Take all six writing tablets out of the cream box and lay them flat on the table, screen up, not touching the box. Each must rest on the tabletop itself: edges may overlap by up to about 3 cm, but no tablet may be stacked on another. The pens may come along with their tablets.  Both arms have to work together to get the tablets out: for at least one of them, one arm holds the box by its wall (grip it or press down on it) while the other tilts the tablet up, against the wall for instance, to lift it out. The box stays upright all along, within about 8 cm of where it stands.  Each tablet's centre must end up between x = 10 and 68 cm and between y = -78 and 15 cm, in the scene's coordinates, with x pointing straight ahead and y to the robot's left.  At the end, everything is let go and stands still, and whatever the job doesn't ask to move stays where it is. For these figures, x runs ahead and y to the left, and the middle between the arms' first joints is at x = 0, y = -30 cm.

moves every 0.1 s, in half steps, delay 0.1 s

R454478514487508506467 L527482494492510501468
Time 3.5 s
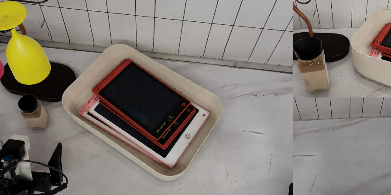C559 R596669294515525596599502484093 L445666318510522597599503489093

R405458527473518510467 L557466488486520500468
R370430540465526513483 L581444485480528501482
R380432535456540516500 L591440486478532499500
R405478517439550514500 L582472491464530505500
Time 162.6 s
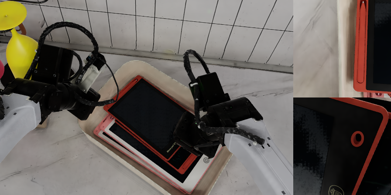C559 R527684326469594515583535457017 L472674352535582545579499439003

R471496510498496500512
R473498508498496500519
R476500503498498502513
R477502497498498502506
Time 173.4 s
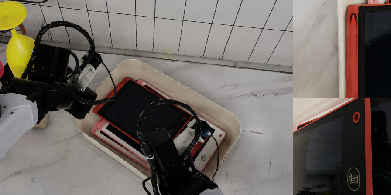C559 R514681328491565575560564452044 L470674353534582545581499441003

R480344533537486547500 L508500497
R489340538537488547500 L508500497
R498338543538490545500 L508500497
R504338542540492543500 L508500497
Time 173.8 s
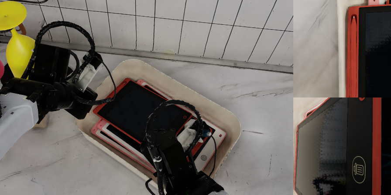C559 R511680328478563575554572456044 L471674352534582545580499441003

R505348538537492537500 L504500497
R507356533535492534500
R498362527529482532500
R491364523523474533500
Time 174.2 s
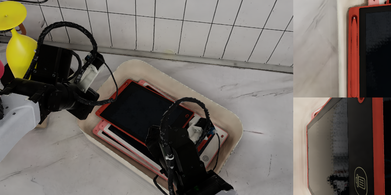C559 R511679329470559575549577458044 L472674352534582545580499440003

R491360523519470536500
R491360523519468534500
R491358523518468532500
R491358523518466532500
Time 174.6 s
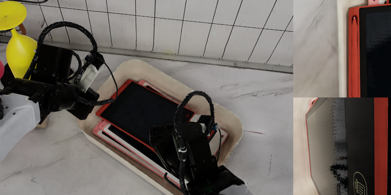C559 R511679329456560567545579458044 L472674352534582545580499440003

R493364525518468528500
R500374528517472524500
R503378534522482515500
R505386536523490507500
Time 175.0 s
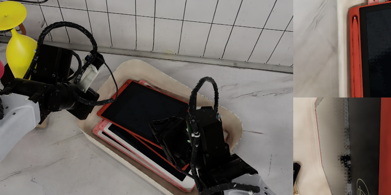C559 R511674330443558559541582459044 L472674352534582545580499440003

R504400532525494505500
R506408529525496505500
R507416525523498507500
R507416525523498507500
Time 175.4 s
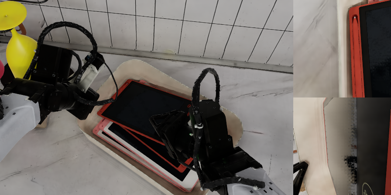C559 R511671332442558558542582460044 L472674352534582545580499440003

R508412527525498507500
R508412527525498507500
R503414524523498507500
R505424520521498507500
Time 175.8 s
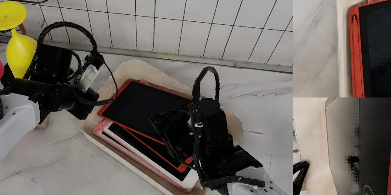C559 R511670332442557558542582462044 L472674352534582545580499440003

R504434514517500506500
R501446508515500506500
R496460503511500505500
R496480501
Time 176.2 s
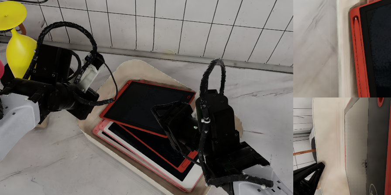C559 R511662335440551562540586468044 L472674352535582545580499440003

hold
R500512498
R500512498
R502514498
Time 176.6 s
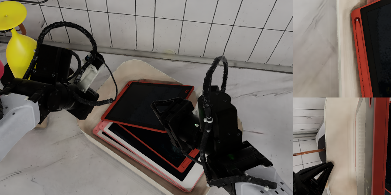C559 R511659335440548564539587471044 L472674352535582545580499440003

R502512498
R502512498
R500512498
R500512498
R500512498
R502512498
R500514500486500484460
R496514501476500469460
R496512503478500471477
R496516501487498478495
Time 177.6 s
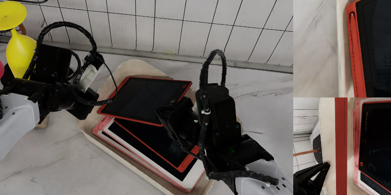C559 R511658336443555561544583466005 L472674352535582545580499440003

R499534490490498485500
R499538492490498489500
R496530499495500491496
R494524501497500492496
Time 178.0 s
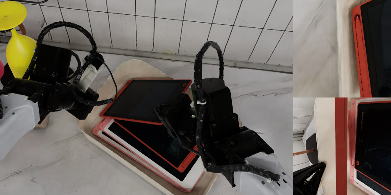C559 R512658335445560558548579463005 L471674352535582545580499440003

R494516503
R498514500
R502514500
R502514498
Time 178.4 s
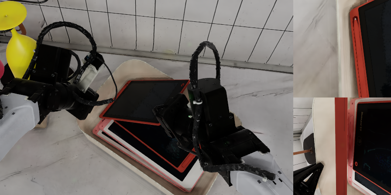C559 R511659336446561558550579463005 L471674352535582545580499440003

R502514498
R502514498
R504514497
R504514497
R504514497
R504514497
R502514498
R512500486505502507496
R521486475512504516496
R531468463519506524496
R536442457522506529496
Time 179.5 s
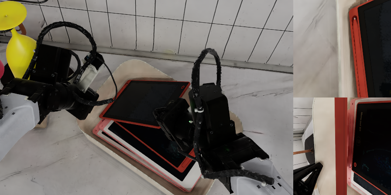C559 R511661334445557561548581467005 L471674352535582545580499440003

R544402454523506533496
R552370455525504537496
R557344458529502538496
R551328461536500540496
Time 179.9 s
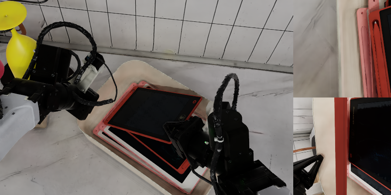C559 R518661326443551564539586466005 L472674352536582545579499439003

R538330467539498537496
R526336468541494533496
R532360465538500525496
R539380458533506520496
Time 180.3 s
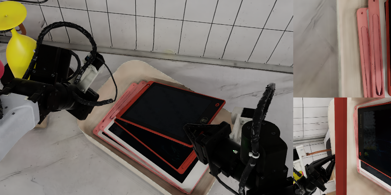C559 R527652321442543569529590468005 L472674352536582545579499439003

R559394462528520514496
R577396475528532510496
R602394510527550506496
R622400538525562503496
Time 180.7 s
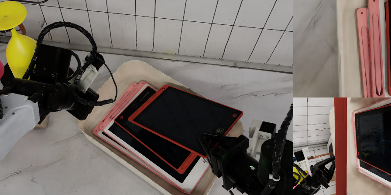C559 R535649315449542575525591466005 L472674352536582545579499439003

R637410556520572501496
R644414561516578502496
R645408569518580502496
R645414571516580500496
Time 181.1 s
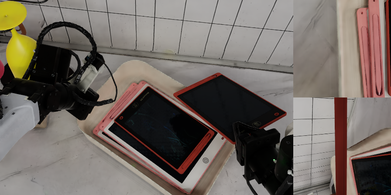C559 R554647322480544588516590459005 L472674352536582545579499439003

R640440568512578498496
R637462560508574499496
R614504549506562501496
R593540542504550501496
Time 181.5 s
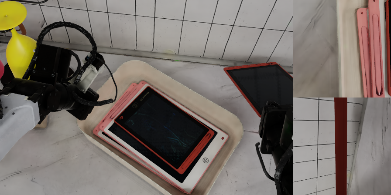C559 R573648334515546588505588453005 L472674352536582545579499439003

R569560535505538503496
R552558537509528505496
R533524538517518506496
R526524527510512503496
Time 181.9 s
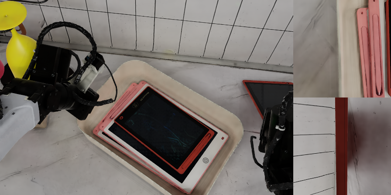C559 R582666338530552580496585447005 L472674352536582545579499439003

R520516511504508501496
R516510502
R513506494
R513504492
